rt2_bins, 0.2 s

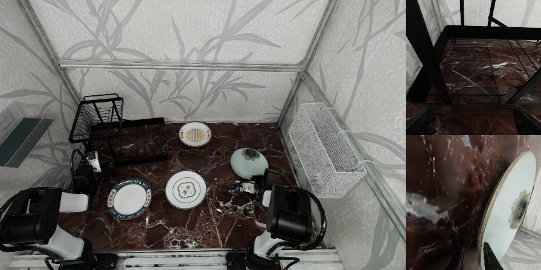R 344 -369 20, 72 2 -69, 69 1 72, 23. L 385 348 90, 92 15 -37, 18 -98 4, 95. Camera -136 -85 902, 66 -3 -75, -2 -100 3

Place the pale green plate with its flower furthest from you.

0 130 128 127 128 127 128 200 128 128 128 128 128 128 0
